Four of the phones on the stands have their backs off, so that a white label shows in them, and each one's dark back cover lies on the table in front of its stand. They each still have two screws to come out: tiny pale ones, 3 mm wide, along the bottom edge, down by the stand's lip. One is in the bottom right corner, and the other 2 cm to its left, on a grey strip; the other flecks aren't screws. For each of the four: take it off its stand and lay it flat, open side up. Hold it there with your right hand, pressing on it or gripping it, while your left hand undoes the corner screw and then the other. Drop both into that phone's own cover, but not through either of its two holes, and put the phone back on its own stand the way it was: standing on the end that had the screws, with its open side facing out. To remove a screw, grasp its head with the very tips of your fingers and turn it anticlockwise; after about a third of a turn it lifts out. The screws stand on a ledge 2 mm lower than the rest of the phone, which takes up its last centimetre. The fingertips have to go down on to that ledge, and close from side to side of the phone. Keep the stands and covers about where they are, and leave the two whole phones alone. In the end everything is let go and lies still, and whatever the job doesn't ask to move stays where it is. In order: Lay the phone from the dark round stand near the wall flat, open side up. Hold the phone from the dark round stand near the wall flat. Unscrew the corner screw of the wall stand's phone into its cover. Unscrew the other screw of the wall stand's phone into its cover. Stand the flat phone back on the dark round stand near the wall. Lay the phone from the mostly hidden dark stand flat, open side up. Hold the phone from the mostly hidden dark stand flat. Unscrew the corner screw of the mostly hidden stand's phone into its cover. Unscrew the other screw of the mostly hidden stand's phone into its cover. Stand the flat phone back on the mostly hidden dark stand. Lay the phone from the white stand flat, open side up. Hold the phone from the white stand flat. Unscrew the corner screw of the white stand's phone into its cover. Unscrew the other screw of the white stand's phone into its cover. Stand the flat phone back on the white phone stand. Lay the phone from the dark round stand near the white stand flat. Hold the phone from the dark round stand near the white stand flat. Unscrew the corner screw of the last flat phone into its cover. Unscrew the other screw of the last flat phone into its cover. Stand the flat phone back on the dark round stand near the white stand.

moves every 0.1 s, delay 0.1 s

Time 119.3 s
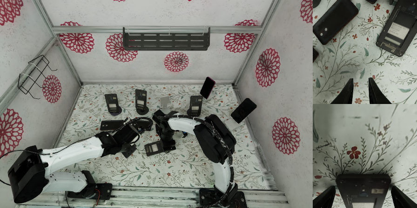C551 R506718349489599496529500404085 L463701342515589543567523429018

hold
hold
hold
hold
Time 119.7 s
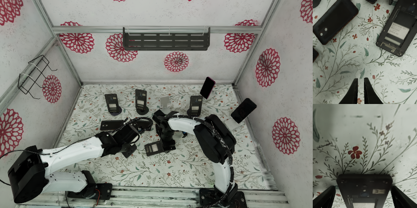C551 R506718350488599497529500404085 L463701342515589543567523429010

R501493499500499500500
R501487499
R499481500503491504500 L503502497498503501500
R497476502505483508500 L506503494495505502500
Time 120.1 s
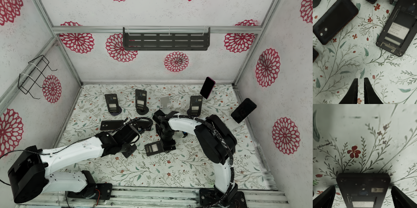C551 R507717349488599497529501404085 L463701342515589543567523429010

R494476504510473514500 L512507487490512506500
R494480503514465518500 L516511480485517509500
R495483501517458523500 L519515473480523514500
R493483501520453526500 L519518467476525517500
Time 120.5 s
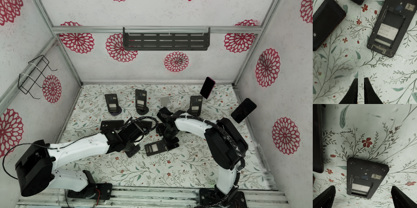C551 R507710349476597501549513414085 L469702340515593533559519421010

R493482502521452529500 L515517468477524517500
R493482501522452529500 L509516469478521517500
R493484501521456527500 L501513473482516515500
R494485500519460525500 L497510477486512513500
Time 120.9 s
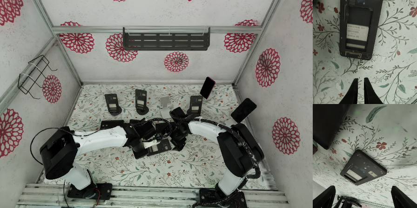C551 R510707347453588500571539441085 L478707334508599512538508408010

R493486502517467522500 L492508480489509510500
R494488503515473519500 L491506483491507509500
R494491502511479514500 L489505487493505507500
R495494501508484511500 L490504489494503506500
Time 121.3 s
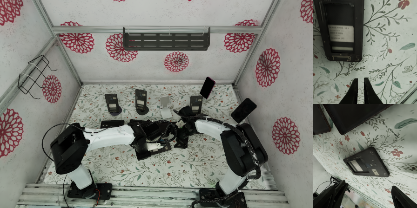C551 R511704348438578496575558468085 L479708332502600505530504405010

R495497501505489508500 L489503490495502505500
R496499501502492507500 L489503491496502505500
R496500500501494505500 L489503491496502505500
R495501500500495504500 L489503491496502505500
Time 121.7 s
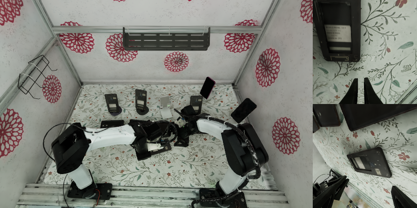C551 R511702348434575495574564478085 L479709331502600503529503404010

R495502500499496504500 L491503492496501505500
R495502500499496503500 L493503494497501504500
R496501501500497503500 L496502496
R497498503 L498500499
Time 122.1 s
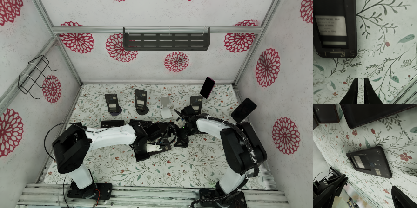C551 R511703348433574492573565479085 L477709329497600500528501404010

R497496504
R498497504
R499499503
hold
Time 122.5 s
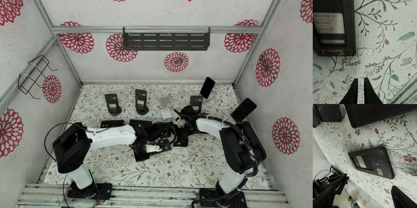C551 R510703348431572492572566481085 L477709329497600499527500404010

hold
hold
hold
hold
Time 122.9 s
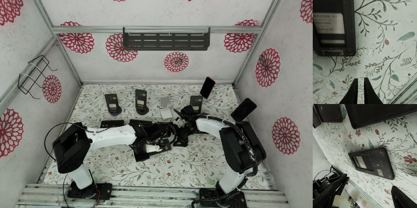C551 R510703348431572492572567481085 L477709329497600499527500404010

hold
hold
R500500500499501499460
R500500500499501499460
R500500500499501499460
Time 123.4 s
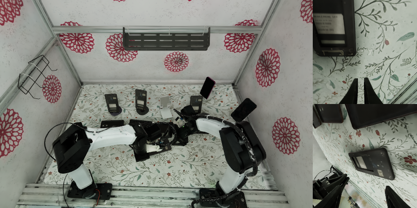C551 R510703348431572492572567481056 L477709329497600499527500404010

R501501499499501499460
R501501499499501499469
R501501499499500499490
hold
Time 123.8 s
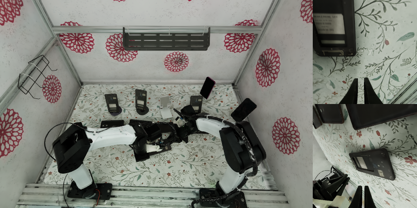C551 R510702349431572493572567481002 L477709329497600499527500404010

hold
hold
hold
hold
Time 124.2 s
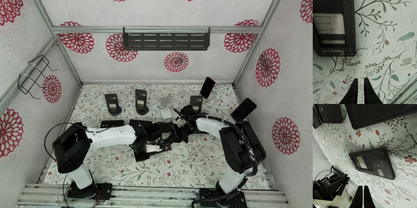C551 R510703348431572492572566480002 L477709329497600499527500404010

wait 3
R499505502502500501500 L504502503
R498510505504500502500 L506505506501500499500
R498522505504501502500 L511510511
R499533502 L513514515
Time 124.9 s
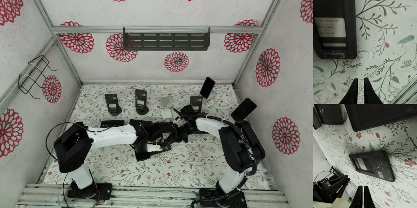C551 R510703349431572493572567481002 L478709329497600500527500404010

R501533497499501500500 L513513515
R502527496499501500500 L511511515
R501516498 L507507511
R501512498500501500500 L505506508501500499500
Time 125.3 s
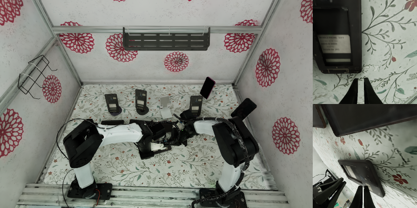C551 R510713349431572493572566481002 L482714333498600500527500404010

R501511498 L502504505
R501512497 L500503503
R501510496 L499502502
R502507496 L498502502
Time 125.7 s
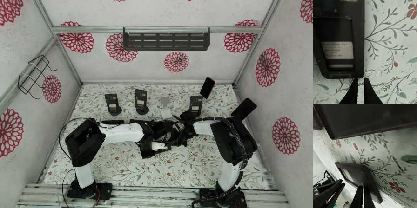C551 R510715350431572493572567481002 L484714334499600500527501404010

R502506495 L498502502
R503506495 L498502502
R502506495 L498502501
R502506495
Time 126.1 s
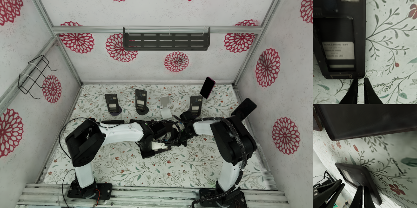C551 R510715350431572494572567481002 L483715335499600500527501404010

R502506494
R503506494
R504506495498501498500
R505506495497501498500
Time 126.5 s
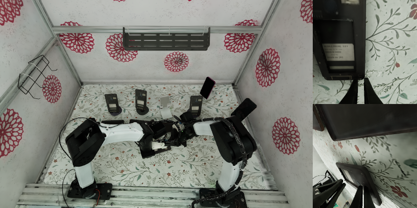C551 R510715350430571494570569482002 L483715335499600500527501404010

R505506495497501497500
R504506494497501497500
R504506494497501497500 L497502500500500502500
R505506495497501497500 L494503500500500503500
R505505495498501497500 L494504500500500503500
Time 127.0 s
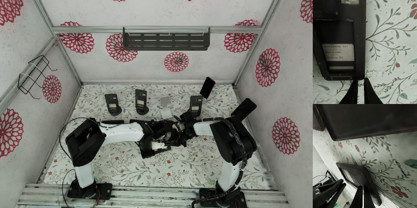C551 R510715350429571495570569481001 L483715335499600500527501404010

R505505495498501497500 L494504500500500503500
R505506495498501497500 L495505499500500503500
R505505495498500497500 L495505498500500504500
R505505495498500497500 L495504498500500503500
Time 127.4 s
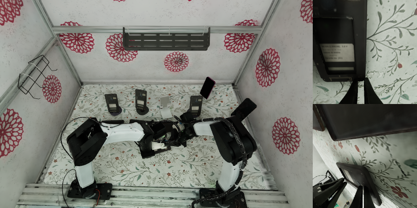C551 R510715350429570495570569481001 L483716335497600500527501404010

R505505495498500497500 L495503498
R505505495498500497500 L496502498
R505505496498500497500 L496502499
R504505496498500497500 L496502499
R504505496498500497500 L496502499
R504505496498500497500 L496502498
R504505496498500497500 L496502498
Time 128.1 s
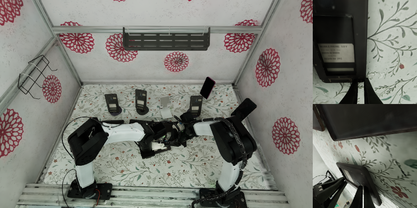C551 R510715350429570495570569481001 L482717335496600500527501404010

R505505496498500497500 L497501498
R504505496498500497500 L497501498
R504505496498500497500 L497501498
R504505496498500497500 L497501499
R505505496498500497500 L497500499500500502490
R504505496498500497500 L497499499500500502490
R504505496498500497500 L497499499
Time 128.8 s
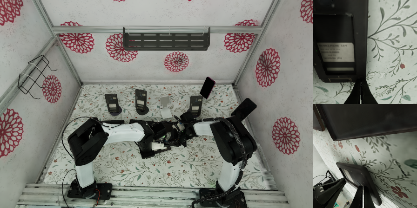C551 R510715350429570495570569481001 L482717335496600500527501404001

R504505496498500497500 L497499500
R504505496498500497500 L498499500
R504504496498500497500 L498499500
R504504496498500497500 L498499500
R504504496498500497500 L498499500
R504504496498500497500 L498499500
R504504496498500497500 L498499500
R504504496498500497500
R504504496498500497500
R504504496498500497500
R504504496498500497500
R504504496498500497500
R504504497
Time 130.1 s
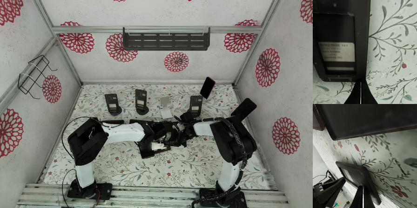C551 R510715350429570494570569481001 L482717335495600501527502404001

R504504497
R504504497
R504504497
R504504498
R503504498 L501500500500486500500
R504504498 L501501501501471500500
R504504498 L501501500501454500500
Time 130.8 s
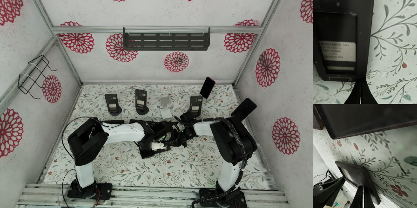C551 R510715349429570494570569480001 L481717335494600500532502405001

R504504498 L501501500501442499500
R504504498 L502501500501434499500
R504504498 L502502501501429500500
R504505498 L501502502501427500500
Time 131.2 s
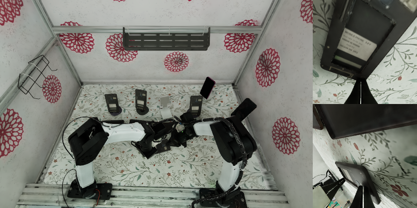C551 R510715349429570494570569480001 L482716334494600498573503432001

R504505498 L501503503501425500500
R504504498 L501502504501425500500
R504505498500501497500 L500502504501425500500
R504505498 L501501503500428500500
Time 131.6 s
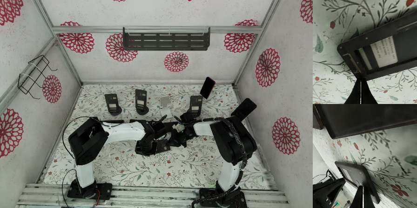C551 R510715349429570493570569480001 L482716334495600496600505493001

R504504499 L502501501499432499500
R504504499500501497500 L503500500499440498500
R504504499500501497500 L502500500499446498500
R504504499500501497500 L502497500499462498500
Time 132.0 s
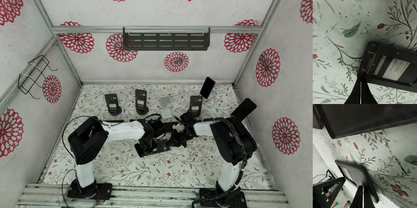C551 R510715349429570493570569480001 L482716335497600495585505552001

R504504499500501497500 L502495500499474497500
R504504499500501497500 L501487500499487496500
R504504499500501497500 L501480500499495495500
R504504499500501497500 L503476506502507495500
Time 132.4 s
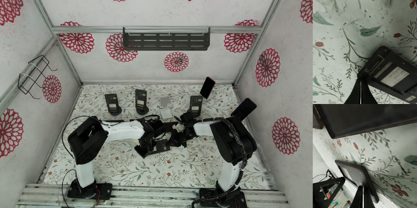C551 R510715349429570493570569480001 L482715335498600495570505571001

R504504499500501497500 L505474513504516495500
R504504499500501497500 L514478525509528494500
R504504499500501497500 L518482534514537495500
R504504499500501497500 L523486542518546495500
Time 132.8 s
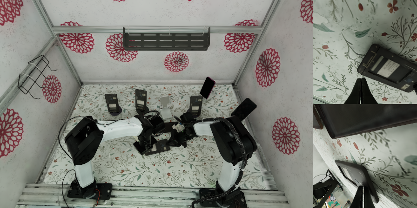C551 R510715349429570493570569480001 L482710338498600497580504560001

R504504499500501497500 L528489548520553496500
R504504499500501497500 L532492553522556496500
R504504499500501497500 L535492556523558495500
R504504499500501497500 L534491557524557495500
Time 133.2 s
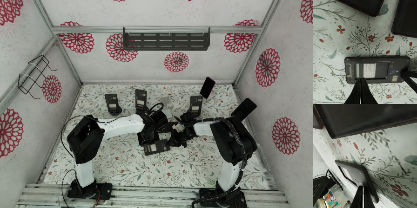C551 R510715349429570493570569480001 L486707347500600509597498523001

R504504499500501497500 L535488558525556495500
R504504499500500497500 L534489554524549495500
R504504499500501497500 L533489550522543494500
R504504499500501497500 L530491543518534493500
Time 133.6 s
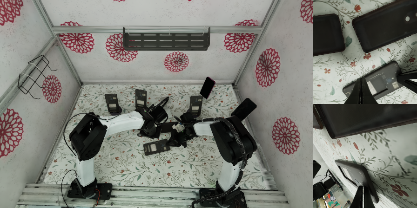C551 R510715349429570493570569480001 L491708360509597522594498467001

R504504499500501497500 L528493539516527492500
R504504499500501497500 L526498531512519491500
R504504499500501497500 L525502524510514490500
R504504499500501497500 L522504518507509491500
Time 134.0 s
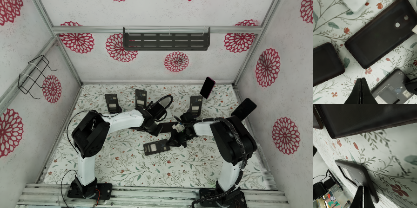C551 R510715349429570493570569480001 L493710367514595527584502446001

R504504499500501497500 L519506513505506491500
R504504499500501497500 L515506510504504492500
R504504499500501497500 L514505510504503492500
R504504499500501497500 L514503510504503492500
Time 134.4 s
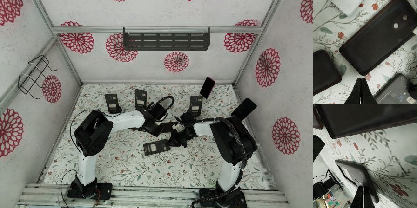C551 R510715349429570493570569480001 L495713368516595526581502442001

R504504499500501497500 L514502511505502492500
R504504499500501497500 L514500511505502492500
R504504499500501497500 L514499511505502492500
R504504499500501497500 L514497511505502492500
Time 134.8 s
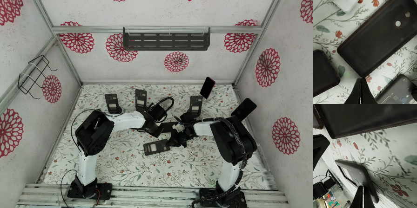C551 R510715349429570493570569480001 L495715368516595526581502441001

R504504499500501497500 L514497510505502492500
R504504499500501497500 L513497510504502492500
R504504499500501497500 L513497510504502492500
R504504499500501497500 L513496510504502493500
